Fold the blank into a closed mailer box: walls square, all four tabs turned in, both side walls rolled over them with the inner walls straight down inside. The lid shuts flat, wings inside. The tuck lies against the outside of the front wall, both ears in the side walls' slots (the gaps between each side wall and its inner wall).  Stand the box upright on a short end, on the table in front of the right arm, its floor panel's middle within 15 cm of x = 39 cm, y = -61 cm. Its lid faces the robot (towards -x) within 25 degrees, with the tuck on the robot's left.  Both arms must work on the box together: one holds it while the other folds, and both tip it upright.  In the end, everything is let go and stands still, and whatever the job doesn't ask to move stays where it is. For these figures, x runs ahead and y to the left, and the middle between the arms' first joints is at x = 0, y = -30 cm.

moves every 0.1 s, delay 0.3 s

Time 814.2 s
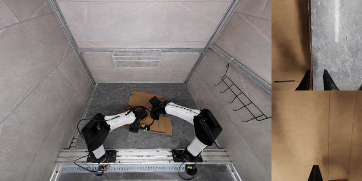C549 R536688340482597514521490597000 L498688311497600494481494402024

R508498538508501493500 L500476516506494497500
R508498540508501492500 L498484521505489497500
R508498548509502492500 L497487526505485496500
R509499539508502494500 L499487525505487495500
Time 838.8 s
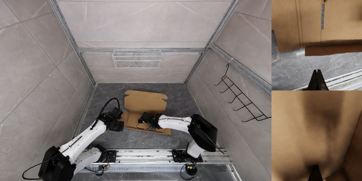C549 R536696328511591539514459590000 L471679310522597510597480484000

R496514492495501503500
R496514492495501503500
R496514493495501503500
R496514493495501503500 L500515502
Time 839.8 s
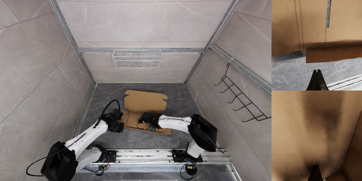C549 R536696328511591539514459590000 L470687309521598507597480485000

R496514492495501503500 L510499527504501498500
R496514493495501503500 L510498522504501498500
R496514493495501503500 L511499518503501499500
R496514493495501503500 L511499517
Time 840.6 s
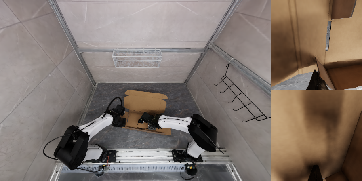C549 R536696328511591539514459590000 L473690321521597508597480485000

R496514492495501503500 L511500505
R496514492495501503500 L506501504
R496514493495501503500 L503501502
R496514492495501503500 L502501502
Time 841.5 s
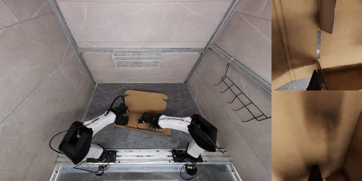C549 R536696328511591539514459590000 L477690324522597509597480485000

R496514493495501503500 L472479497495505485506
R496514492495501503500 L479482494496507485519
R496514492495501503500 L487486492497508486522
R496513493495501503500 L491490491497507488512
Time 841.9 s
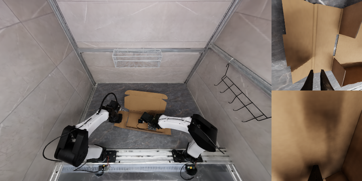C549 R536696328511591539514459590000 L464685328526596509596475490010

R496514493495501503500 L493493492497506490500
R496514492495501503500 L495494493497505491500
R496514492495501503500 L497496494497505492500
R496514493495501503500 L497496494497504493500
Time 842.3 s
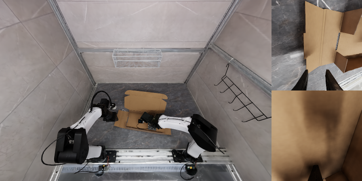C549 R536696328511591539514459590000 L457681328537593507593464489030

R496514493495501503500 L497496495498503493500
R496514492495501503500 L496496495498503493500
R496514492495501503500 L498496495498502494500
R496514493495501503500 L501497495498502495500
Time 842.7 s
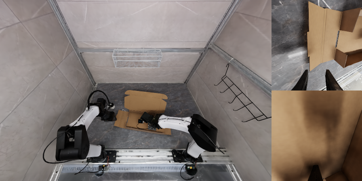C549 R536696328511591539514459590000 L455680328542590505590459487030

R496514492495501503500 L504497494498502496500
R496514493495501503500 L504498494498502497500
R496514493495501503500 L504499495498501497500
R496514492495501503500 L503499496499501497500
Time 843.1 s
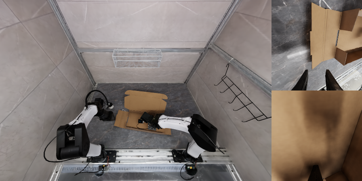C549 R536696328511591539514459590000 L453679328545589504589456487030

R496514492495501503500 L503499496
R496514492495501503500 L502500497
R496514493495501503500 L501500498
R496514492495501503500
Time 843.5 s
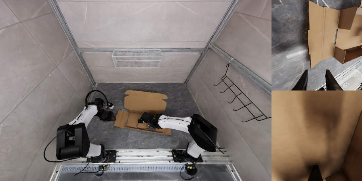C549 R536696328511591539514459590000 L453679327547588503588454486030

R496514493495501503500
R496514493495501503500
R496514492495501503500 L501513498
R496514492495501503500 L503525497
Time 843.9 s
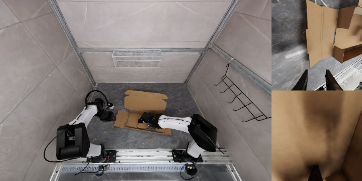C549 R536696328511591539514459590000 L454679327548588503587453486030

R496514492495501503500 L504536497
R496514493495501503500 L505539499
R496514493495501503500 L506529504
R496514492495501503500 L507520506503499501500
R496514492495501503500 L512510506504499501500
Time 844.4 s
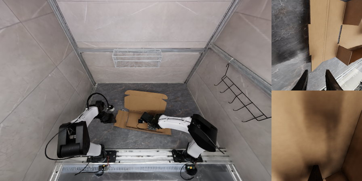C549 R536696328511591539514459590000 L454686324548588500587452487030

R496514493495501503500 L516506504
R496514493495501503500 L516498501501499501488
R496514492495501503500 L513490501501499501488
R496514492495501503500 L510486502502498501482
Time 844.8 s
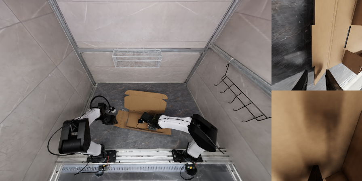C549 R536696328511591539514459590000 L456691325548588501587453486030

R496514492495501503500 L510483502502498500489
R496514492495501503500 L507487502502498500489
R496514492495501503500 L504491503502499501495
R496514492495501503500 L501494503
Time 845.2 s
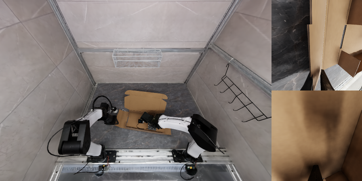C549 R536696328511591539514459590000 L460690324548588500587453486009

R496514492495501503500 L500495503
R496514492495501503500 L500495503
R496514492495501503500 L502488503502499509500
R496514492495501503500 L503480503504499515500
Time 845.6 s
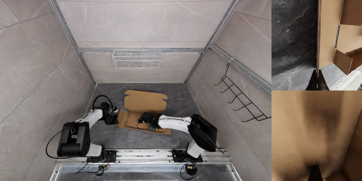C549 R536696328511591540514459590000 L462689324549587501586451486001

R496514492495501503500 L508476502504499520500
R496514492495500503500 L511476501504498521500
R496514492495501503500 L514480500504498523500
R496514492495501503500 L515483499504498523500
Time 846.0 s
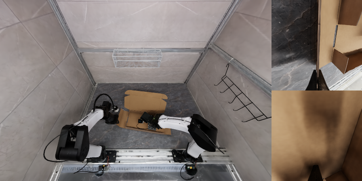C549 R536696329511591540515459590000 L463685324541591502590460486001

R497514492495501503500 L516487499505498524500
R496514492495500503500 L516490499505498524500
R496514491495500503500 L507496501504498519500
R496514491495500503500 L504498502504499519500
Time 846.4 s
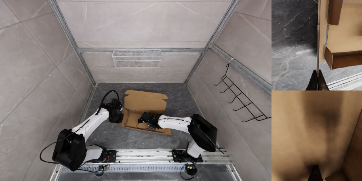C549 R536696329511591540515459590000 L470677323521598505597480484001

R497514492495501503500 L503499502503499518500
R497514491495500503500 L506498501504499519500
R497514491495500503500 L502499502503499514500
R497514491494500503500 L500499501503499513500
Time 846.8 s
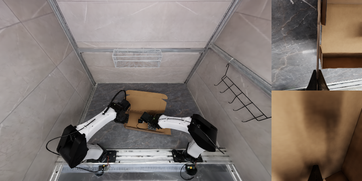C549 R536696329511591540515459590000 L476675322505600508599496484001

R497514491494500503500 L499500501503499512500
R497514491494500503500 L502500501503499512500
R497514491494500503500 L502500501503499511500
R497514491494500503500 L503500501502499511500
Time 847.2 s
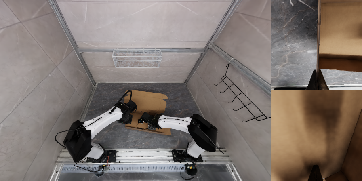C549 R536696329511591540515459590000 L480675322494599510598508484001

R497514491494500503500 L505500501502499510500
R497514491494500503500 L505500501502499507500
R497514491494500503500 L503500502502500504500
R497514491494500503500 L502499502
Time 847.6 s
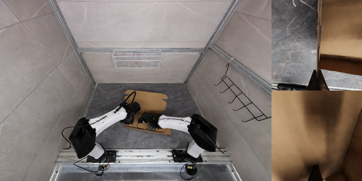C549 R536696329511591540515459590000 L481675322484598512597518484001

R497514491494500503500 L503499501
R497514491494500503500 L503499501
R497514491494500502500 L503499501
R497514491494500502500 L503499502
R497514491494500503500 L502499502
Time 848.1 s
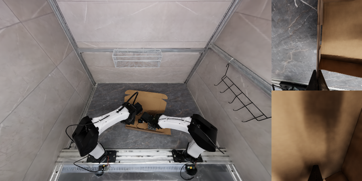C549 R536696329511591540515459590000 L481675322480597512596522484001

R497514491494500503500 L502499502
R497514491494500503500 L502499502
R497514491494500502500 L502499502
R497514491494500503500 L502499502
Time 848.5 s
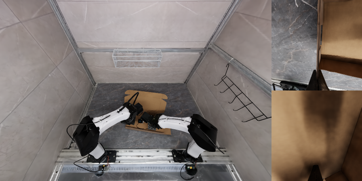C549 R536696329511591540515459590000 L481675322478597513596524484001

R497514491494500503500 L502499502
R497514491494500502500 L502499502
R497514491494500502500 L502500502
R497514491494500503500 L502500502
R497514491494500502500 L502500502
R497514491494500502500 L502500502
R497514491494500502500 L502500502
R497514491494500503500 L502500502
R497514491494500503500
R497514491494500502500
R497514491494500503500 L501500501500500500524
R497514491494500502500 L501500501500500500524
R497514491494500503500 L499501500499500500517
R497514491494500503500 L491505494497499503500
R497514491494500502500 L488507493496499504500
R497514491494500502500 L489507492496499504500
R497514491494500502500 L493507492495499498510
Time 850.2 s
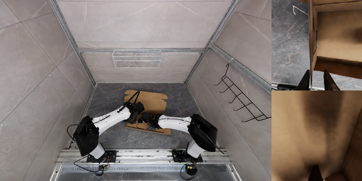C549 R536696329511591540515459590000 L485673324482597517597520484024

R497514491494500502500 L497506494495499492510
R497514491494500503500 L502504497496499486515
R497514491494500503500 L508499500499500481510
R497514491494500502500 L524498500500501477514
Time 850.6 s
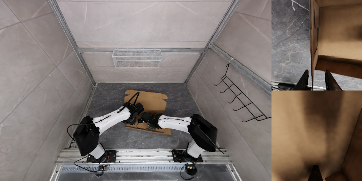C549 R536696329511591540515459590000 L483675322481597513597521484031

R497514491494500503500 L537499499500501475509
R497514491494500503500 L539508499499501478505
R497514491494500502500 L533516500500501481500
R497514491494500503500 L523518501500500486500
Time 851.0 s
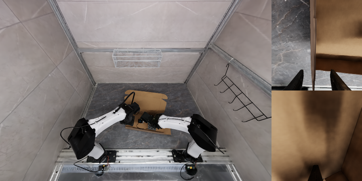C549 R536696329511591540515459590000 L484677320495600508599506485050

R497514491494500503500 L517517503501500490500
R497514491494500502500 L512490505502500497500
R497514491494500502500 L507466505503500503500
R497514491494500503500 L491466507503500505500
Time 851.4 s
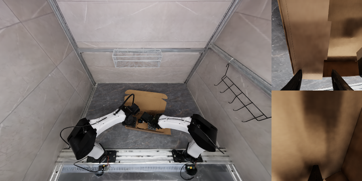C549 R536696329511591540515459590000 L490682319509599506598492484052

R497514491494500503500 L473477509504499507500
R497514491494500503500 L454495505502499510500
R497514491494500502500 L458499504502499509500
R497514491494500502500 L474510503502501506500
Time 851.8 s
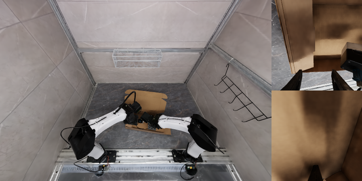C549 R536696329511591540515459590000 L493676321510599508598491483052

R497514491494500503500 L489519502503502503500
R497514491494500503500 L496525503503502502500
R497514491494500502500 L499517507504501500500
R497514491494500502500 L501514510505501499492
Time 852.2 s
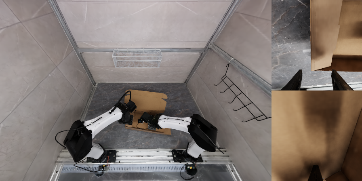C549 R536696329511591540515459590000 L482678321502600506599499485052

R497514491494500503500 L501513510505500499492
R497514491494500503500 L499515509504500500495
R497514491494500502500 L498514509503500500500
R497514491494500503500 L498510509503500500500
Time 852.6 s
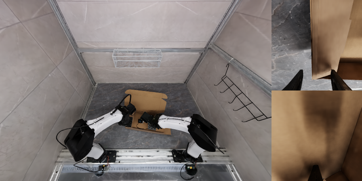C549 R536696329511591540515459590000 L481684320501600506599500484047

R497514491494500503500 L497509508503500500480
R497514491494500502500 L497508508503500500480
R497514491494500502500 L496510507503500501489
R497514491494500503500 L495509507
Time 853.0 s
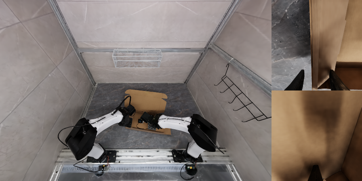C549 R536696329511591540515459590000 L481688320502600507599499484040

R497514491494500503500 L496507506503500501484
R497514491494500502500 L497505506503500501484
R497514491494500502500 L497503506502500501492
R497514491494500502500 L499503505
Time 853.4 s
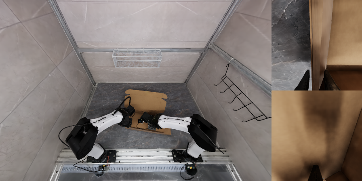C549 R536696329511591540515459590000 L480690321502600507599499484021

R497514491494500503500 L500503505
R497514491494500503500 L500503504
R497514491494500502500 L500503504
R497514491494500502500 L500503504
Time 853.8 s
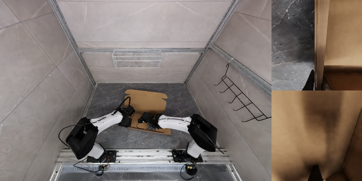C549 R536696329511591540515459590000 L479690321501600508599500484008

R497514491494500503500 L500502504
R497514491494500503500 L500502504
R497514491494500502500 L500502504
R497514491494500502500 L500502504
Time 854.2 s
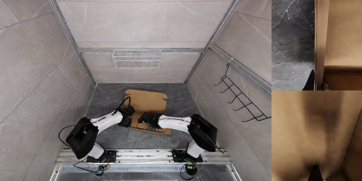C549 R536696329511591540515459590000 L479690321501600508599501484008

R497514491494500503500 L500502504502499500515
R497514491494500503500 L500501503502499500515
R497514491494500502500 L500500502501499500509
R497514491494500503500 L499498500
R497514491494500503500 L499497500
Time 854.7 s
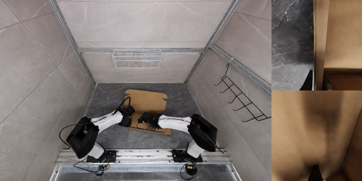C549 R536696329511591540515459590000 L479691322501600509599500484018

R497514491494500502500 L499498499
R497514491494500502500 L499484499
R497514491494500503500 L499470499
R497514491494500502500 L501456500501500500508
R497514491494500502500 L502448502502500499508
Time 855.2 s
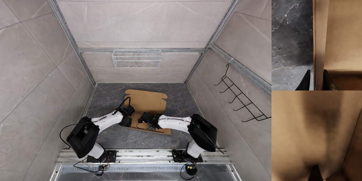C549 R536696329511591540515459590000 L479691322501600509599500484022

R497514491494500502500 L497458507507502496506
R497514491494500503500 L493472511510505493500
R497514491494500503500 L490483517514507491500
R497514491494500503500 L492487522517510490500
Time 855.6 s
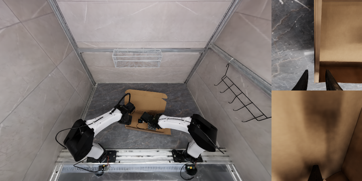C549 R536696329511591540515459590000 L480681324502599511599500484030

R497514491494500502500 L498487526520512488500
R497514491494500502500 L503485529521513486500
R497514491494500502500 L505482531522513485505
R497514491494500503500 L507481533523514484505
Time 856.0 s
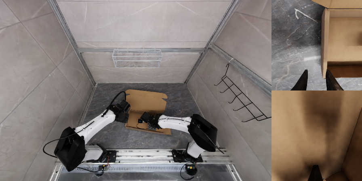C549 R536696329511591540515459590000 L475676328508597523598496481031

R497514491494500502500 L508479533524515484500
R497514491494500503500 L509478533525515484500
R497514491494500503500 L512479526520513487500
R497514491494500502500 L513478525520513487500
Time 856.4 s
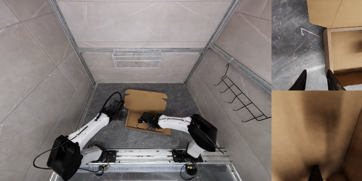C549 R536696329511591540515459590000 L471675335520590538596490473036

R497514491494500502500 L512477523519512488500
R497514491494500502500 L509478522519511488500
R497514491494500503500 L510479516516510490500
R497514491494500502500 L512478515515510491500
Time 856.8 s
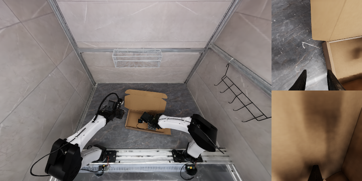C549 R536696329511591540515459590000 L470673342531582549592486464036

R497514491494500502500 L512479514514509491500
R497514491494500502500 L510480514514509491500
R497514491494500502500 L508482513513508492500
R497514491494500503500 L509483512513509492500
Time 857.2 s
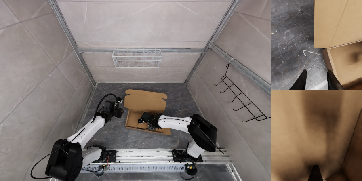C549 R536696329511591540515459590000 L470671346539574554590484458036

R497514491494500502500 L509483512512508493500
R497514491494500502500 L510486509510508494500
R497514491494500503500 L510488506508507495500
R497514491494500503500 L510490504506506496500
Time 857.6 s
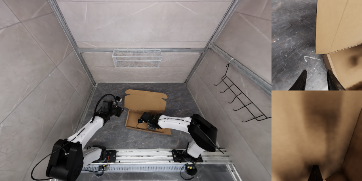C549 R536696329511591540515459590000 L469669349544568559587483455036

R497514491494500503500 L509491503505505496500
R497514491494500502500 L508492502505505496500
R497514491494500502500 L508492502505504496500
R497514491494500503500 L506493502504504497500
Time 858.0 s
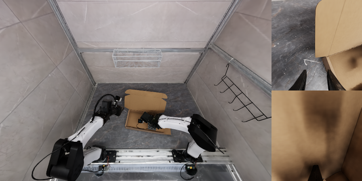C549 R536696329511591540515459590000 L470668350546565560586483452036

R497514491494500503500 L504494502503502498500
R497514491494500502500 L503496501
R497514491494500502500 L501497501
R497514491494500502500
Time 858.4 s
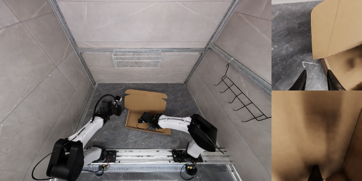C549 R536696329511591540515459590000 L471667351550562561584482449036

R497514491494500503500
R497514491494500503500
R497514491494500502500 L507504511
R497514491494500502500 L514509523
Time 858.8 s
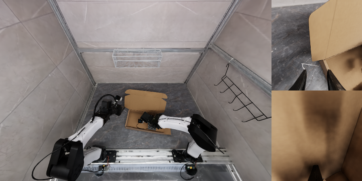C549 R536696329511591540515459590000 L472666351551561561584482448036

R497514491494500502500 L518512534
R497514491494500503500 L521506542
R497514491494500503500 L520495533505498500500
R497514491494500502500 L520489522506498500500
R497514491494500502500 L514484502505497500494
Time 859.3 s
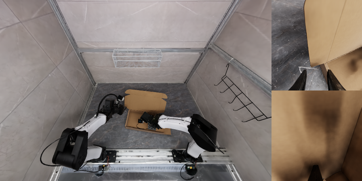C549 R536696329511591540515459590000 L475673355552564557583480447036

R497514491494500503500 L508482491503497500494
R497514491494500503500 L505483490502498500500
R497514490494500503500 L510484485502499499482
R497514490494500503500 L509491484500499500482
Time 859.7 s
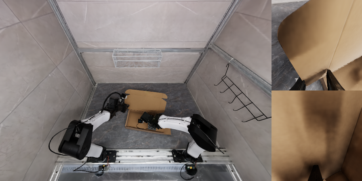C549 R536696329511591540515458590000 L480672360551563559583482448033

R497514490494500502500 L506498485498498501490
R497514490494500503500 L500500491497491505494
R497514490494500503500 L495501496496483509495
R497514490494500503500 L495502497494478512500
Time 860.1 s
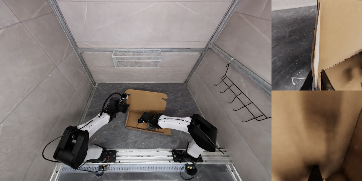C549 R536696329511591540515458590000 L484667356553559561582483446013

R497514490494500503500 L496500498494475514500
R497514490494500502500 L496500498493473514500
R497514490494500503500 L496500500493472514500
R497514490494500503500 L496500501495471513500
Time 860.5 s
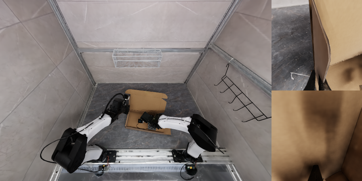C549 R536696329511591540515458590000 L485667354541564565589488455005

R497514490494500503500 L496500501497471513500
R497514490494500502500 L495500500499471513500
R497514490494500502500 L495500500500471513500
R497514490494500503500 L494499499501478509500
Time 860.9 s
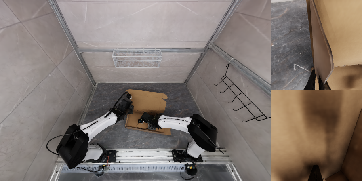C549 R536696329511591540515458590000 L487667354517572568597498477005

R497514490494500503500 L492499499501485506500
R497514490494500503500 L490498498501491504500
R497514490494500502500 L491498499501494504500
R497514490494500502500 L493497500501495505500
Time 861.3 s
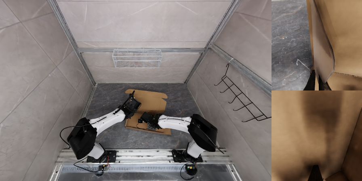C549 R536696329511591540515458590000 L489667354496573569600507498006

R497514490494500503500 L493497500501496505500
R497514490494500503500 L495497501501497504500
R497514490494500503500 L496498501501498503500
R497514490494500503500 L498499501
